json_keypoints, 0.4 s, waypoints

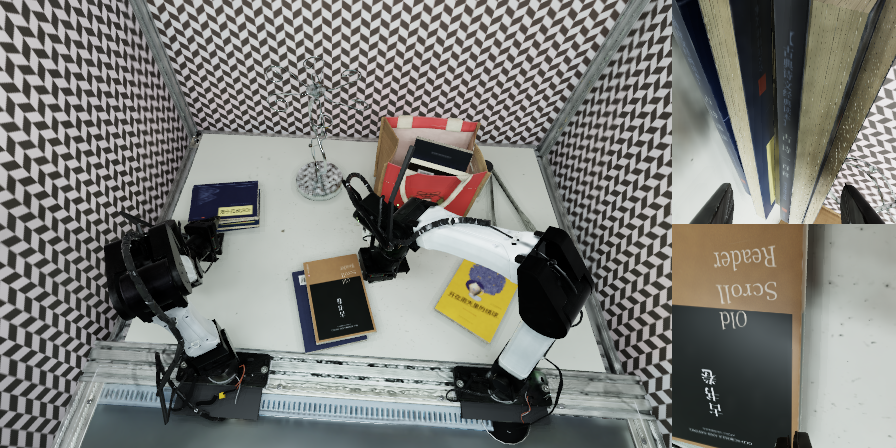R 199 -16 92, -6 23 -97, 26 -94 -24, 0. L 340 389 54, 88 -16 -45, 47 10 88, 46. Camera -170 45 867, 55 3 -83, 6 -100 0
{"right": {"points": [207.0, -43.7, 208.5, 196.7, -6.6, 94.4, 201.9, -25.3, 89.6]}, "left": {"points": [234.6, 408.6, 107.8, 355.5, 392.3, 82.8, 324.4, 385.5, 24.8]}}

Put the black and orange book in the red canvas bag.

{"right": {"points": [206.6, -44.3, 208.0, 196.8, -5.8, 94.4, 201.9, -24.5, 89.3]}, "left": {"points": [209.1, 407.6, 164.8, 332.0, 396.5, 148.8, 306.1, 391.9, 88.5]}}
